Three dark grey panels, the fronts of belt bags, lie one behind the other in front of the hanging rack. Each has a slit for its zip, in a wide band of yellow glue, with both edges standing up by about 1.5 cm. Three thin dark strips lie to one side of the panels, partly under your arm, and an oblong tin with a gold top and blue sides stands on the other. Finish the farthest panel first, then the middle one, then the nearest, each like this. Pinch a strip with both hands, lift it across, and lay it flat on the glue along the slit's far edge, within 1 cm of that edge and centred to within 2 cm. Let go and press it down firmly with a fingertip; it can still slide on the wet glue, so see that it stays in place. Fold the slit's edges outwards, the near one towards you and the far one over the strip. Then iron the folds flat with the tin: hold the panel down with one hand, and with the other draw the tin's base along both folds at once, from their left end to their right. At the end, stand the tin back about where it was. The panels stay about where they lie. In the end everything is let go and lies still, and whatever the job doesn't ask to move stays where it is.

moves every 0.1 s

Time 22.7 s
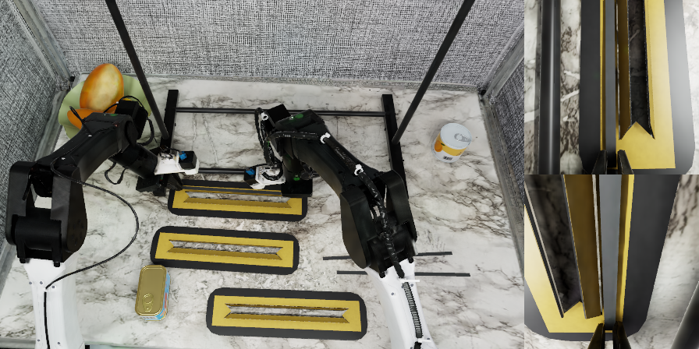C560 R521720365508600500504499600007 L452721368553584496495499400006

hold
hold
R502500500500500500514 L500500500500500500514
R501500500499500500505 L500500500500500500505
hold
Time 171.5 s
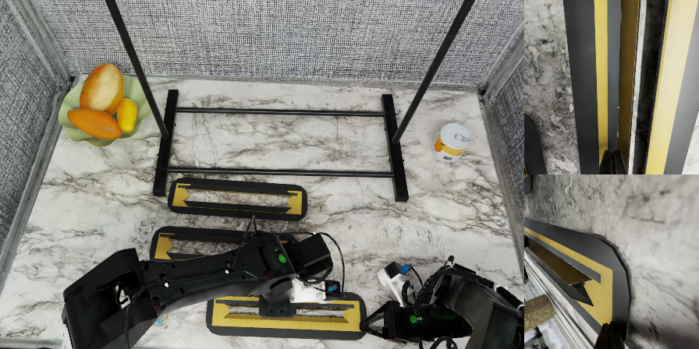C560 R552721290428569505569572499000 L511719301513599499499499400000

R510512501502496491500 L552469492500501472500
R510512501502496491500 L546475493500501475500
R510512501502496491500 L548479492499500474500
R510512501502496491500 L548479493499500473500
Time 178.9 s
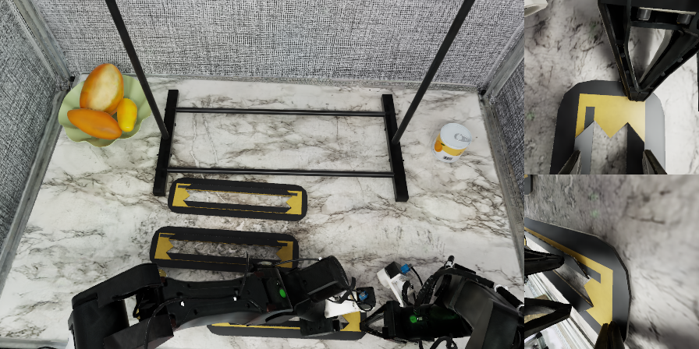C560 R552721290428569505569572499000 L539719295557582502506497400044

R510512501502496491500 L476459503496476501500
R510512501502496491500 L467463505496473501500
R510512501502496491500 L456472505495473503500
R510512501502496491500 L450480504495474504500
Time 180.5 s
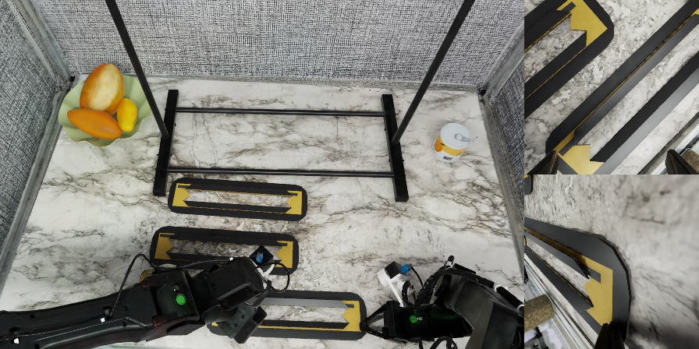C560 R552721290428569505569572499000 L492704298535590524572491431080

R510512501502496491500 L458495503498486503500
R510512501502496491500 L455498503498485504500
R510512501502496491500 L445499503497482505500
R510512501502496491500 L457498503498486503500
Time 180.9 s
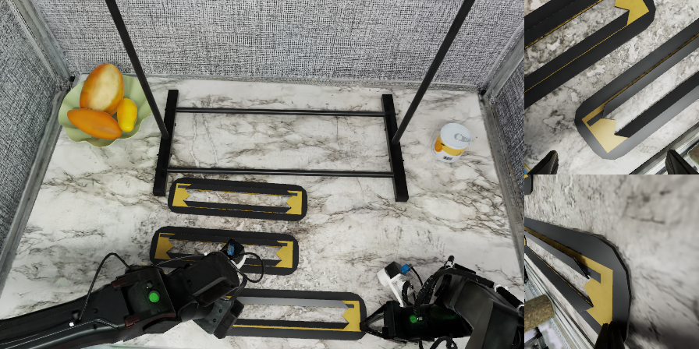C560 R552721290428569505569572499000 L481703299529592526581491442080

R510512501502496491500 L458499502498486504500
R510512501502496491500 L455501501497485504500
R510512501502496491500 L449502501497483505500
R510512501502496491500 L446501501497480506500
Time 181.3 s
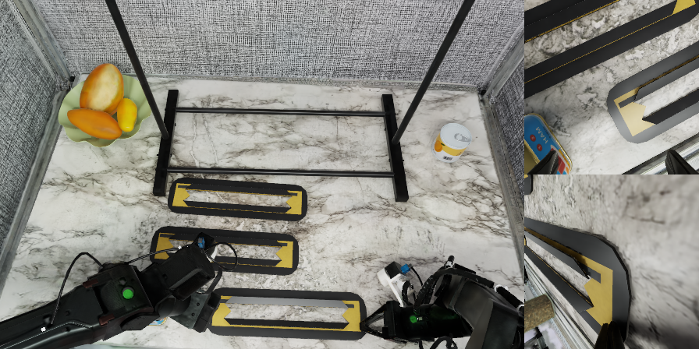C560 R552721290428569505569572499000 L469702300523593528589491455080

R510512501502496491500 L449502500497480506500
R510512501502496491500 L454504499496482506500
R510512501502496491500 L458506498496483506500
R510512501502496491500 L464505497496484506500
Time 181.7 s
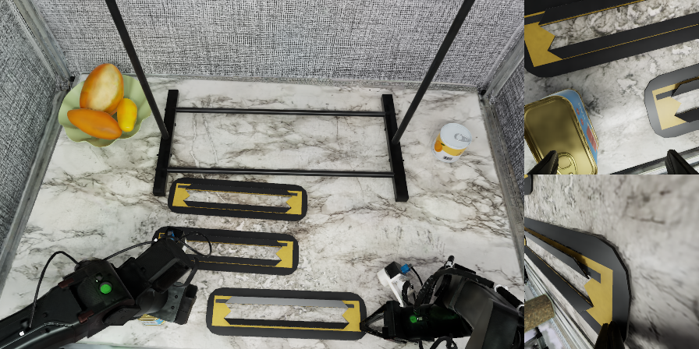C560 R552721290428569505569572499000 L458703301514595527596494471080

R510512501502496491500 L469505497497485505500
R510512501502496491500 L473504497498487505500
R510512501502496491500 L478503496499490504500
R510512501502496491500 L480503496499490504500
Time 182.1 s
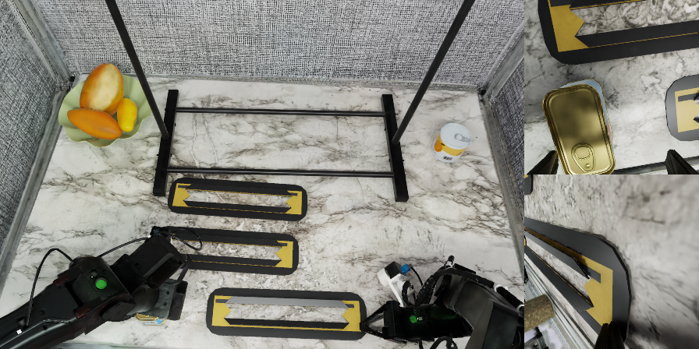C560 R552721290428569505569572499000 L453704301509596526598496481080

R510512501502496491500 L481504497499489504500
R510512501502496491500 L480505497498487504500
R510512501502496491500 L480505497498486504500
R510512501502496491500 L482505497498489504500
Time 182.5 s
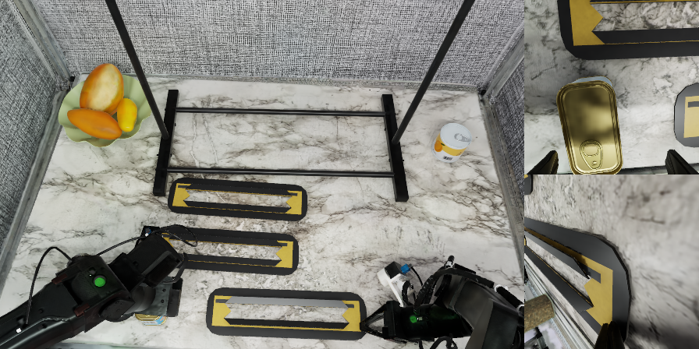C560 R552721290428569505569572499000 L450704301505597525600497492080

R510512501502496491500 L484505497498490504500
R510512501502496491500 L485506497498490505500
R510512501502496491500 L487505497498492504500
R510512501502496491500 L488503497499494504500
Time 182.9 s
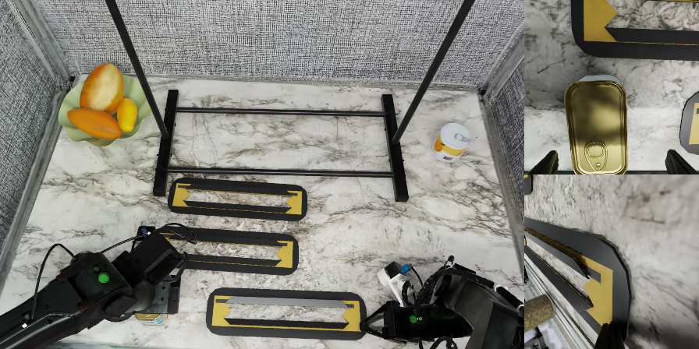C560 R552721290428569505569572499000 L449705301502597523600499498080

R510512501502496491500 L489501497500496503500
R510512501502496491500 L490501497500497503500
R510512501502496491500 L490501497500498503500
R510512501502496491500 L490501497500498502500
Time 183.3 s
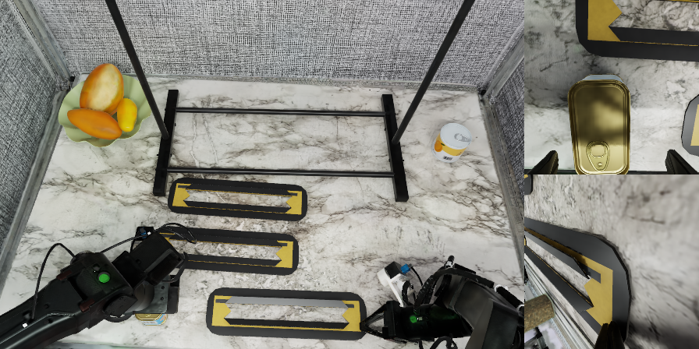C560 R552721290428569505569572499000 L448705301500597523600500500080

R510512501502496491500 L491501497
R510512501502496491500 L493500498
R510512501502496491500 L496500498
R510512501502496491500 L499500499
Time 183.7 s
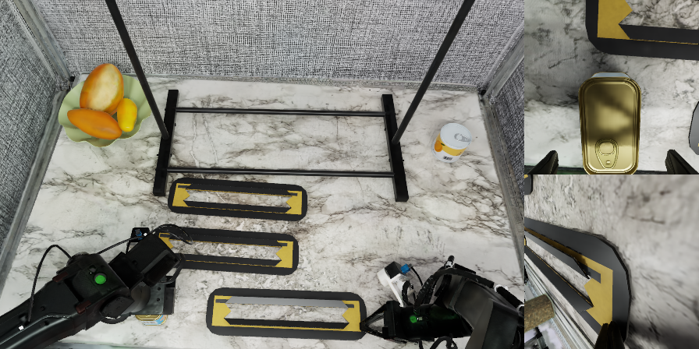C560 R552721290428569505569572499000 L446705300499597523600501501080

R510512501502496491500
R510512501502496491500
R510512501502496491500
R510512501502496491500 L501504501
R510512501502496491500 L500509502
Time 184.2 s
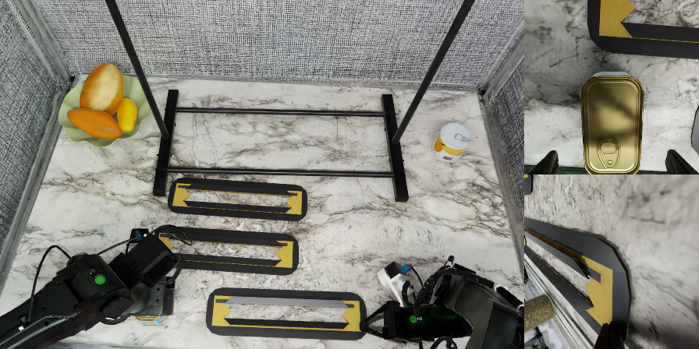C560 R552721290428569505569572499000 L446706300498597522600502502080

R510512501502496491500 L501517504
R510512501502496491500 L502520506501500499500
R510512501502496491500 L504520507
R510512501502496491500 L505517508
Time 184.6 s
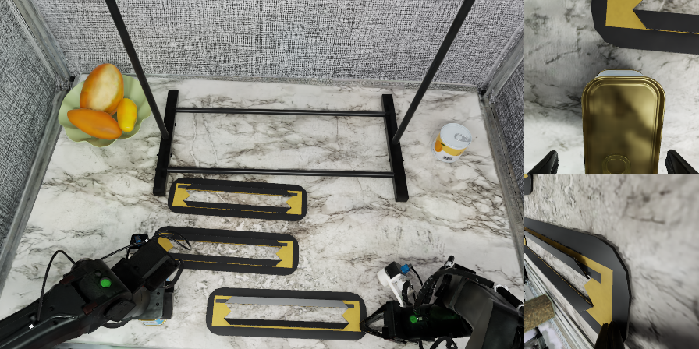C560 R552721290428569505569572499000 L444712299497598521600503503080

R510512501502496491500 L506514509
R510512501502496491500 L506512508
R510512501502496491500 L506511507
R510512501502496491500 L505510506
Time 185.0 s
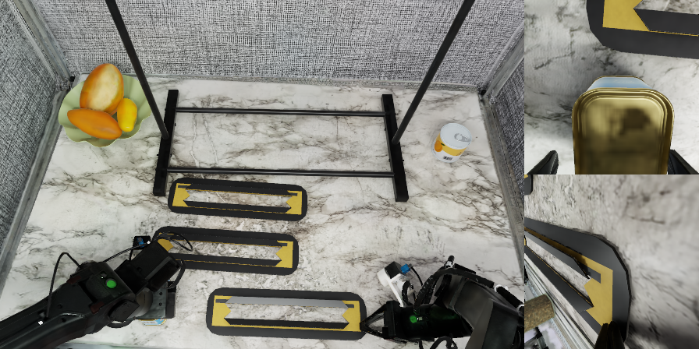C560 R552721290428569505569572499000 L445716300497597522600502504080

R510512501502496491500 L504510506
R510512501502496491500 L504510505
R510512501502496491500 L503507504
R510512501502496491500 L504504504
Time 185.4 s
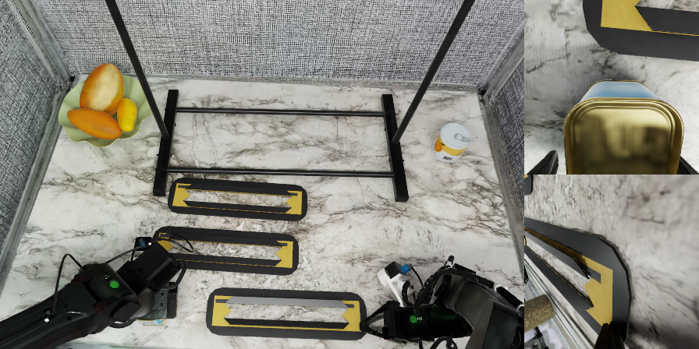C560 R552721290428569505569572499000 L445718301498597522600502504080

R510512501502496491500 L504502504501501500492
R510512501502496491500 L503502503500501500492
R510512501502496491500 L502502503500501500484
R510512501502496491500 L503501502500501500484
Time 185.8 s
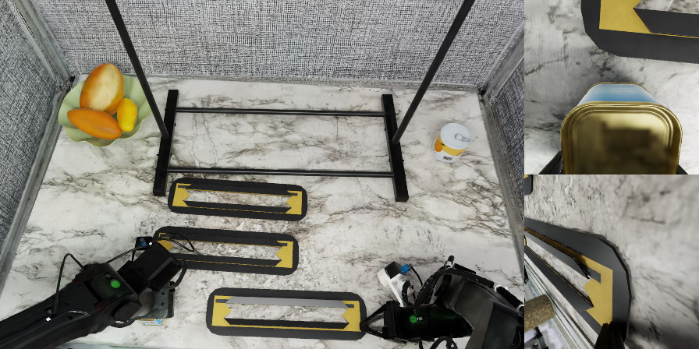C560 R552721290428569505569572499000 L445719301498597523600501504063

R510512501502496491500 L502501502500501500484
R510512501502496491500 L502500502500501500484
R510512501502496491500 L501500501500501500484
R510512501502496491500 L501500500500501500484
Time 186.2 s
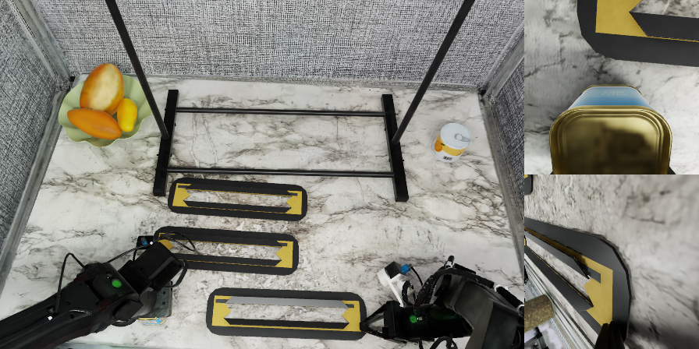C560 R552721290428569505569572499000 L446719302498597523600501503053

R510512501502496491500 L500500500500501500492
R510512501502496491500 L500500500500501500492
R510512501502496491500 L500500500500500500492
R510512501502496491500
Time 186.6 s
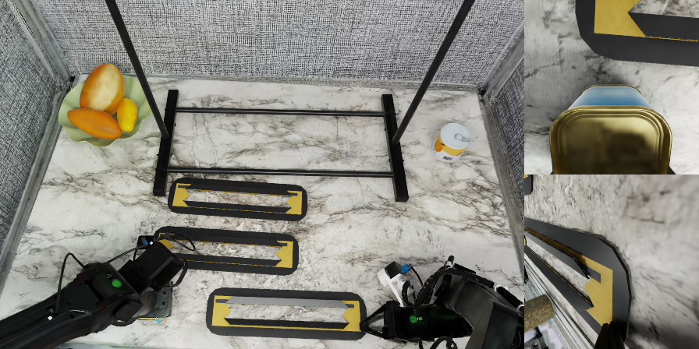C560 R552721290428569505569572499000 L446719302498597523600501502053

R510512501502496491500
R510512501502496491500
R510512501502496491500
R510512501502496491500
R510512501502496491500
R510512501502496491500
R510512501502496491500 L500496500
R510512501502496491500 L500491500
R510512501502496491500 L503480499500501500490
R510512501502496491500 L506468499501502500490
R510512501502496491500 L522462499502506498490
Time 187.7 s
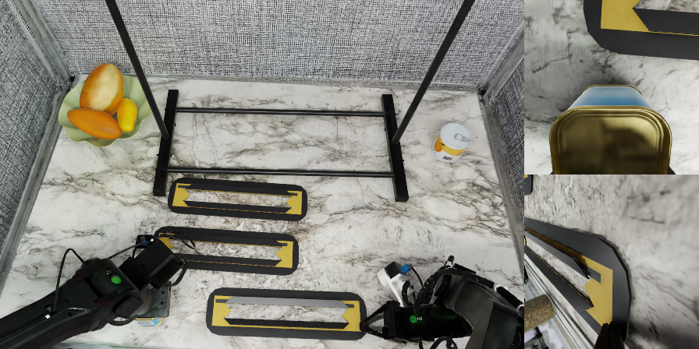C560 R552721290428569505569572499000 L446715301496598521600504501053

R510512501502496491500 L535461497504510497490
R510512501502496491500 L543471493504510497490
R510512501502496491500 L543482491503508499490
R510512501502496491500 L540489492502505500490
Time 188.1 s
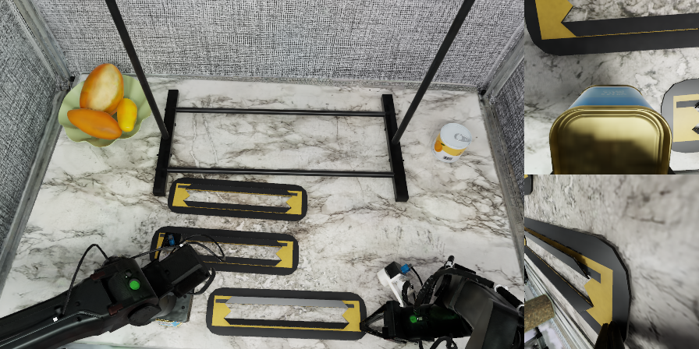C560 R552721290428569505569572499000 L459708299501597523599502487053

R510512501502496491500 L542492494503504499490
R510512501502496491500 L545492496505504497490
R510512501502496491500 L547493496505505496490
R510512501502496491500 L545497497505505496490
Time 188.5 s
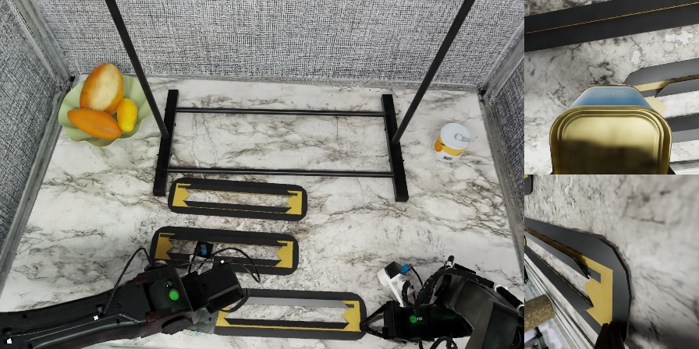C560 R552721290428569505569572499000 L471709295500598522598505479053

R510512501502496491500 L542499500505505495490
R510512501502496491500 L536500501505505495490
R510512501502496491500 L529498502505504495490
R510512501502496491500 L523499503505503495490
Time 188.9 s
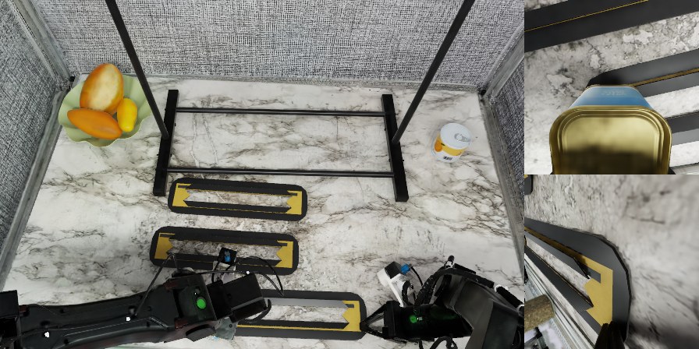C560 R552721290428569505569572499000 L479713294502597523596504473053

R510512501502496491500 L520500503505503495490
R510512501502496491500 L517501504505503495490
R510512501502496491500 L514500503504502496490
R510512501502496491500 L510501503504502496490
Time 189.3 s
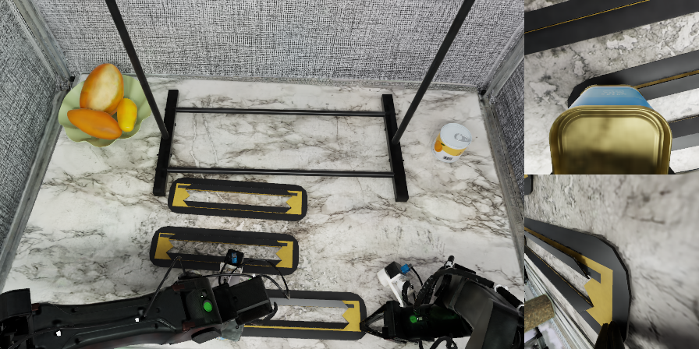C560 R552721290428569505569572499000 L482714295504597524596503472053

R510512501502496491500 L507503502503501498490
R510512501502496491500 L505505501503501498490
R510512501502496491500 L504504501503501499490
R510512501502496491500 L503503501503501498490
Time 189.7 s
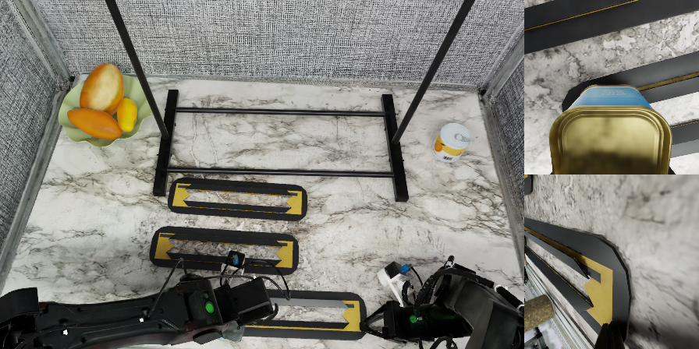C560 R552721290428569505569572499000 L483716295505597525596502472053

R510512501502496491500 L504502501503501498490
R510512501502496491500 L504501501503501498490
R510512501502496491500 L504500501502501499490
R510512501502496491500 L503499501
